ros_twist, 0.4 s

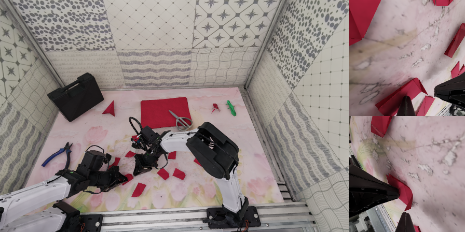R 183 86 29, -36 65 -67, 30 -59 -75, 0. L 162 135 15, 20 -61 -77, 25 -73 64, 0. Camera -106 -68 794, 62 -3 -79, -5 -100 0

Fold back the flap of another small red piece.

right_twist: {linear: {x: -0.014, y: 0.019, z: -0.014}, angular: {x: -0.05, y: -0.16, z: 0.04}}
right_gripper: {position: 0.000}
left_twist: {linear: {x: -0.003, y: 0.000, z: -0.003}, angular: {x: 0.02, y: 0.01, z: -0.01}}
left_gripper: {position: 0.000}
